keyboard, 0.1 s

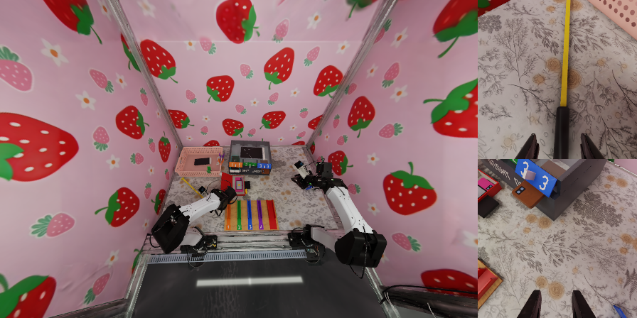R 344 705 427, -40 71 57, 80 -4 60, 31. L -191 810 326, -57 72 40, 59 2 80, 40. Camera 893, 0 77 63, 100 0 0

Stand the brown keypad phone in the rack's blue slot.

R> a6 f6 w6 i4 q4 L> r8 w6 k3 e3 l2
